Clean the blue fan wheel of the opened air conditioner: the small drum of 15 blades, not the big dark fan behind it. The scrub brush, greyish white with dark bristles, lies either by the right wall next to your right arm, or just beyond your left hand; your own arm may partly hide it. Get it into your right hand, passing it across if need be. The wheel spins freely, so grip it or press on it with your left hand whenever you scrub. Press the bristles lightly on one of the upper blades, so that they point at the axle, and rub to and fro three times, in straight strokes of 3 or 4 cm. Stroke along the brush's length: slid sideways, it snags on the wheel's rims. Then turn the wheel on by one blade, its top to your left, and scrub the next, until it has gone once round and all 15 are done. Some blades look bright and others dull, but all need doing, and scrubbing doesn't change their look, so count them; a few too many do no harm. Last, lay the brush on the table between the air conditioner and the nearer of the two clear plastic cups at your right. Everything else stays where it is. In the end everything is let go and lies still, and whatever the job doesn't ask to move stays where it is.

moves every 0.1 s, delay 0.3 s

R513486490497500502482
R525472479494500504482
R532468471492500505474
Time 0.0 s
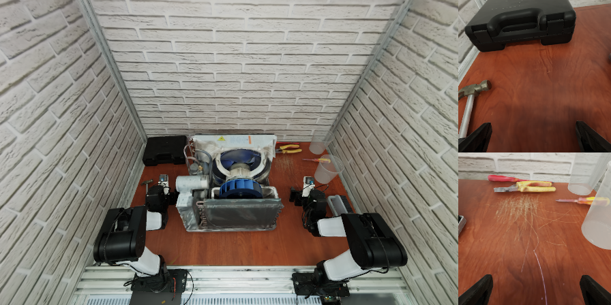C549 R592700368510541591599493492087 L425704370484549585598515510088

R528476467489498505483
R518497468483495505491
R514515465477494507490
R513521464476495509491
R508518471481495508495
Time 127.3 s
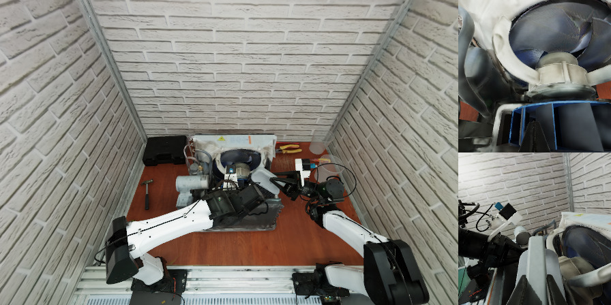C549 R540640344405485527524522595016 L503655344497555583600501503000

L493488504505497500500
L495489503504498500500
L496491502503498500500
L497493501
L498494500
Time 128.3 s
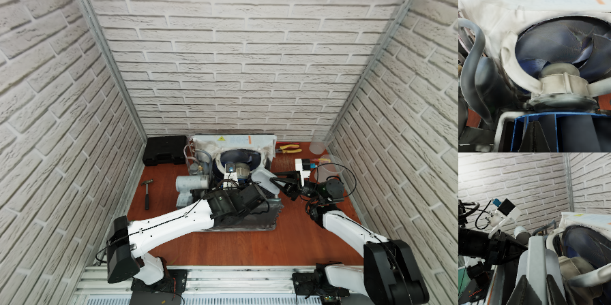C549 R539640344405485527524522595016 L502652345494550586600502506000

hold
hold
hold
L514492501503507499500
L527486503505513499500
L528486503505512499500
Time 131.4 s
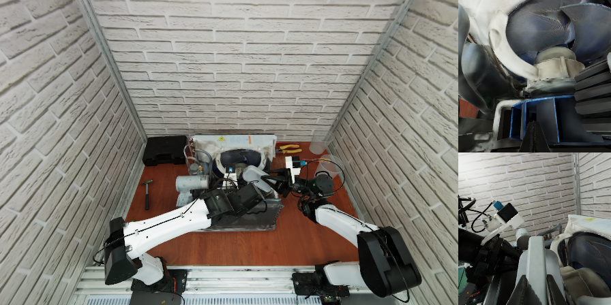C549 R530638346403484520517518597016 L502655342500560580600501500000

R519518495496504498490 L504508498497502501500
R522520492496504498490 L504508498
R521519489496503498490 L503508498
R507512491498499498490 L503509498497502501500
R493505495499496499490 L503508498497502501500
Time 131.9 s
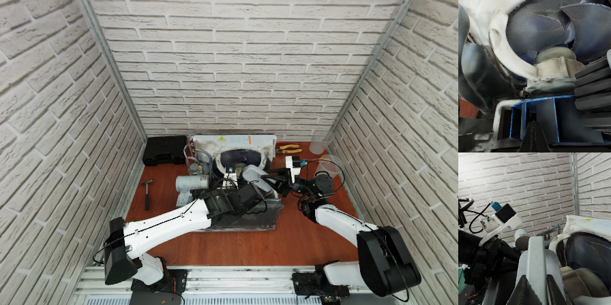C549 R534640346404484525522519596016 L502655342500560580600501500000

R484499499500494499490 L503509498497502501500
R478496501501494499490 L503508498
R477495503501494500490 L504508498
R478496504500495500490 L504508498
R491503503499498499490 L504508498
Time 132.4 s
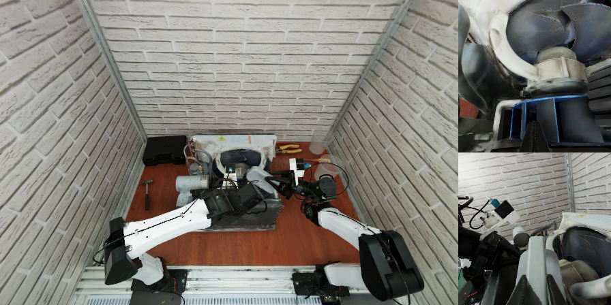C549 R533640345404484524521519596016 L502655342500560580600501500000

R504509499498501499490 L504508498
R514514496497503498490 L505508498
R519518494496504498490 L504508498
R521519491496504498490 L504508498
R520518489496503498490 L504508498
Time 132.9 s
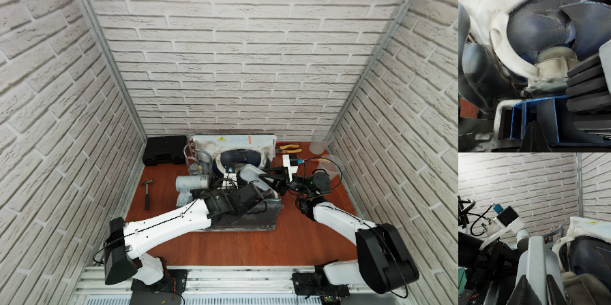C549 R530638346404483521518518597016 L502655342500560580600501500000

R506512491498499499490 L504508498
R493505495499496499490 L504508498
R484500499500494499490 L504508498
R479496501501493499490 L504508498
R477495502501494500490 L505507498
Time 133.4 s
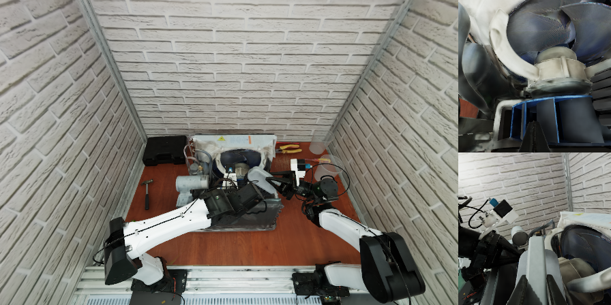C549 R536642345405485528524520595016 L502655342500560580600501500000

R478496503501495500490 L505507498
R491503501499498499490 L505507498
R504509499498501499490 L505507498
R514514497497503498490 L505507498
R518518494496503498490 L505507498
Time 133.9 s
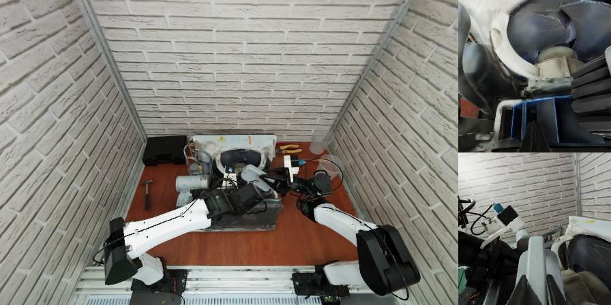C549 R529638346403483520517518597016 L502655342499560580600501500000

R521519491496503498490 L505507498
R520519488496502498490 L505507498
R518506489497500498490 L505507498
R515495490 L505507498
R510490492 L505507498
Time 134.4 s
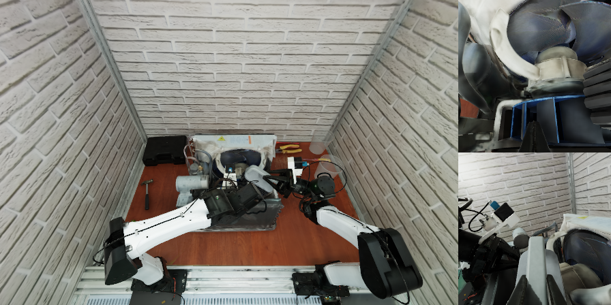C549 R535641346405484527523520595016 L502655342499560580600501500000

R505493493 L504506498499501500500
R500497494 L503505499
R500500496 L501501502502499500500
R500500496 L500497504504497500500
R500500496 L499495506506496500500
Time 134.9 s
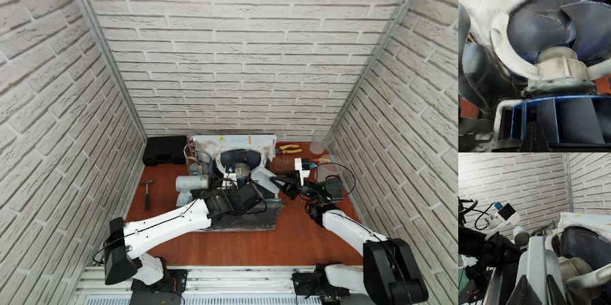C549 R539640344405486527524521595016 L502655342499560580600501500000

R500499496 L499492507508496500500
R500499496 L498489508509495500500
R500499496 L497487509510495500500
R500499497 L496485510511494500500
R501499497 L496485510510494499500
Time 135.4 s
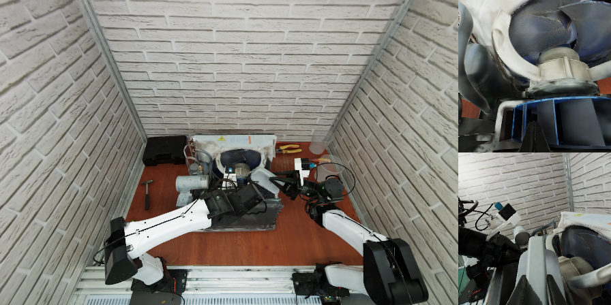C549 R539640344405486527523522595016 L502655343498558581600502501000

R501499498 L496485509509494500500
L496485508509495499500
L495485507508495499500
L495485507508496499500
L495485507508496499500
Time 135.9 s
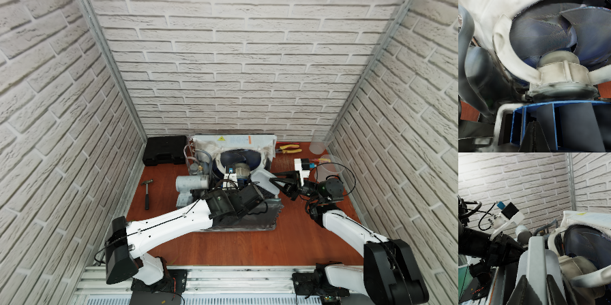C549 R539640343404486525522522595016 L502655344497556583600502502000

L495485507508496499500
L495486506507496499500
L494487505507496500500
L493488505506496501500
L493489504505496501500
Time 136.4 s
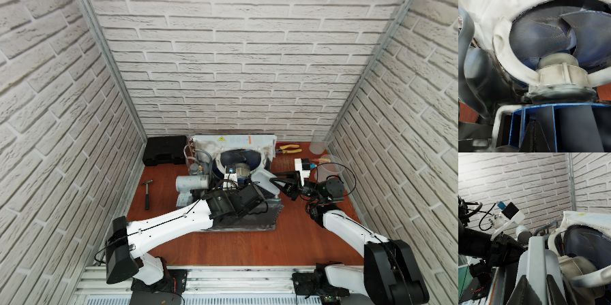C549 R539640343404486525522522595016 L503655344498555583600500503000

L495491502504497501500
L496493501
L498495500
L500497500
L500497499
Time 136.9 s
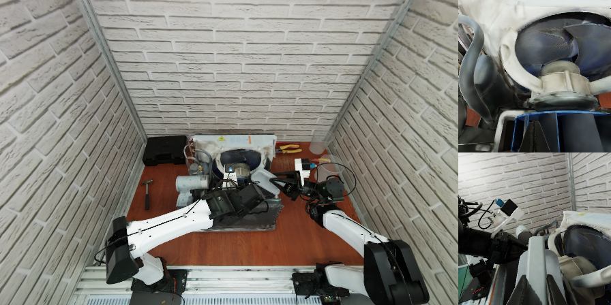C549 R539640343404486525522522595016 L501653345494551586600502506000

L501498499
hold
hold
hold
hold
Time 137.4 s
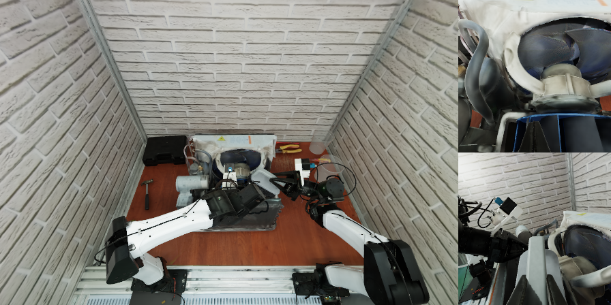C549 R539640343404486525522522595016 L501652345494550586600502507000

L514493502502507500500
L528486503505513500500
R500500501 L529486504505513499500
R499500501 L531493499501516499500
L531501495496518499500
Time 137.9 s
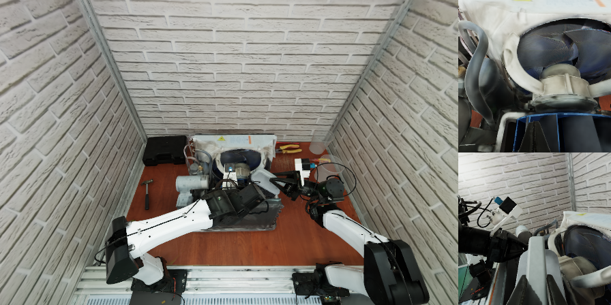C549 R539639343404486525522521595016 L503651346496549587600502503000

L526511491490517500500
L519518487487515500500
L513514490490511500500
R499500501500501500490 L508511493493507500500
L500508496495502500500
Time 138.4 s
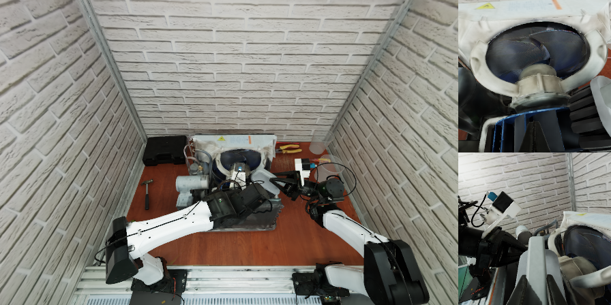C549 R539639343404486525522521595016 L510650344508551586599502489000

L493509497495498500500
L486513496494494500500
L479516496492491501500
R499501500 L477519494491491502500
R498502499 L477522492490492502500
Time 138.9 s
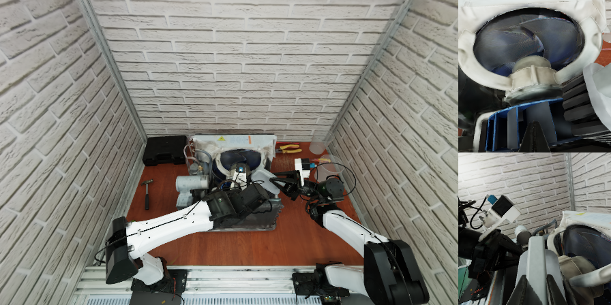C549 R539640344404486526523522595016 L511652343510555583599500488000

R494509499 L483520493491495503500
R491517498 L489518493492498502500
R491516498 L495516494493500502500
R494513499 L498514495494501501500
R491503501502498501490 L499513495494502501500
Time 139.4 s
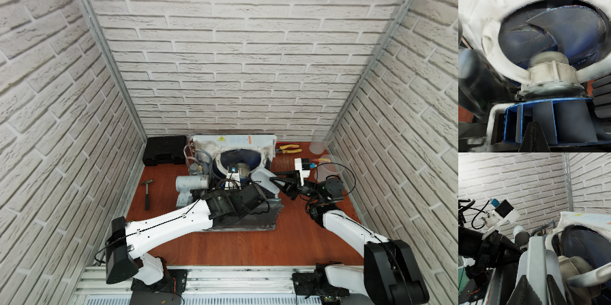C549 R539641344405486527524521595016 L504654343501558582600500499000

R484499503501496501490 L500513495494502501500
R479496504502495501490 L500513495494502501500
R476495506500494500490 L502511496495502500500
R476495506500495500490 L504509496496503499500
R476496506500495500490 L505508496497503499500
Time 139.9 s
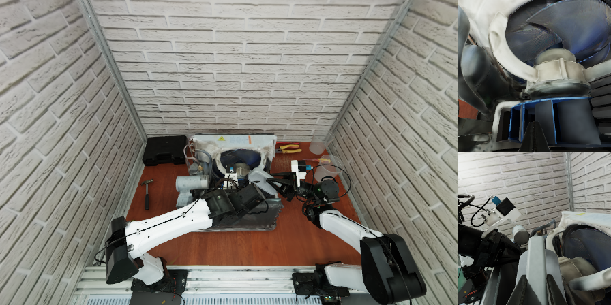C549 R535641345405484526523519596016 L502655343498559581600502500000

R489502503499497499490 L506507496497503499500
R502509500497500499490 L506507496497503499500
R512514497496502498490 L506507497497503499500
R517518494495502498490 L506507497497503499500
R520519492495502498490 L505507497497502500500
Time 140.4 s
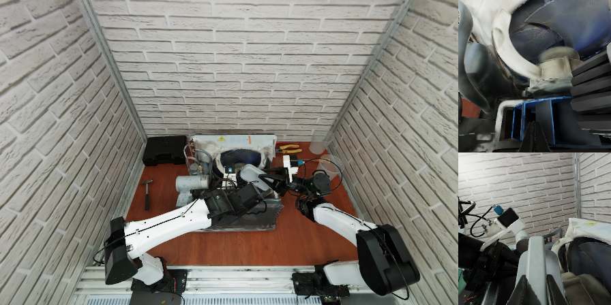C549 R529638346404483521519517597016 L502655342498559580600502501000

R519518490496501498490 L505507497497502501500
R505511491497497498490 L504508497497502501500
R491505494499494499490 L504508497497502502500
R481499498500492499490 L504508497497502502500
R476496500500492499490 L504508497497502502500
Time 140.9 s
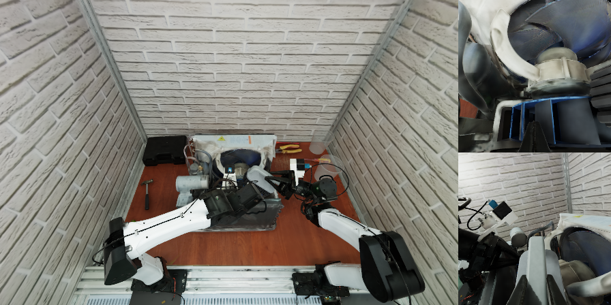C549 R537642346406484529526520594016 L502655342500559581600500500000

R474495502500492499490 L504507497497502501500
R475496503500493499490 L504507497497502501500
R489503502499496499490 L504507497497502501500
R502509499497499499490 L504507497497502501500
R512514496496501499490 L505507497497502501500
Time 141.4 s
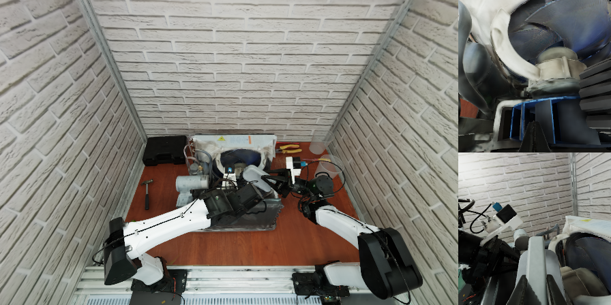C549 R530638346404483522520517597016 L502655342499559580600500500000

R517517493496502498490 L505507497497502501500
R519519491495502498490 L504507497497502501500
R518518489495501498490 L504507497497502501500
R505511492497497498490 L504507497497502501500
R492505495498494499490 L504507497497502501500
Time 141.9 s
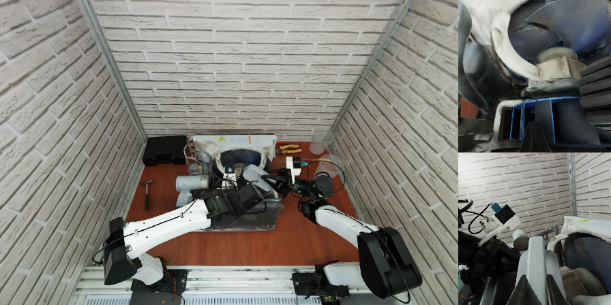C549 R534640346405483527524519595016 L502655342499559580600500500000

R482499498500492499490 L504507497497502501500
R477496501500492499490 L504507497497502501500
R474495502500492499490 L504507497497502501500
R475495503500493499490 L505507497497502501500
R489502501499496499490 L505507497497502501500
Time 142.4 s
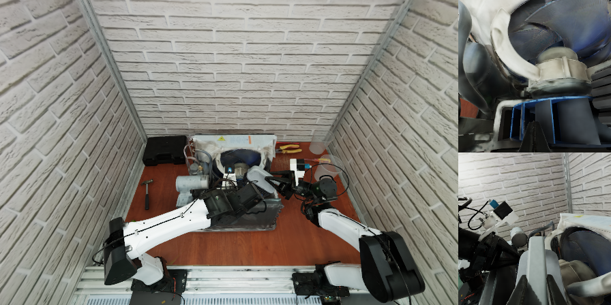C549 R534640346405484526523519596016 L502655342499560580600500500000

R502509499498499499490 L505507497497502501500
R512514496497501499490 L505507497497502501500
R517517493496502498490 L505507497497502501500
R519519491495502498490 L505507497497502501500
R518518489495501498490 L505507497497502501500
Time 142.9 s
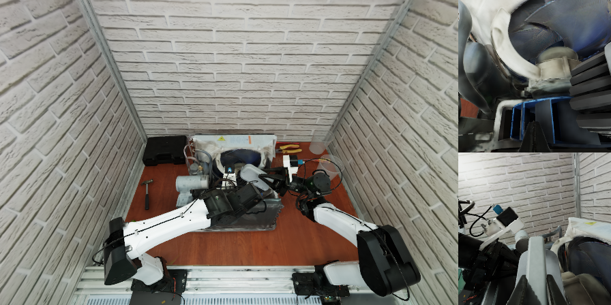C549 R530638346404483522519517597016 L502655342499560580600501500000

R516505489496499498490 L505507497497502501500
R513495491497497498490 L505507497497502501500
R509489492498496499490 L505507497497502501500
R503493493498495499490 L504506498498501501500
R499497494498495499490 L503505499499501501500
